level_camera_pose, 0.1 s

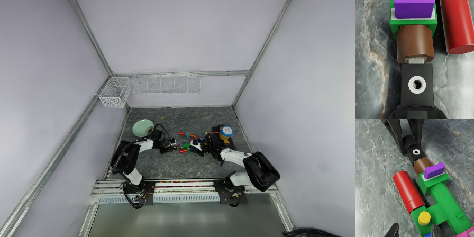R 100 817 347, -83 52 22, 24 -2 97, 29. L -71 872 375, 64 76 10, 19 -4 -98, 30. Camera 889, -1 78 62, 100 1 0
R525704337417552522524498597029 L482718344564576510519496402030

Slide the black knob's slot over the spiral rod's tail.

R525704337417552522524498597030 L483718346563577512520499402000
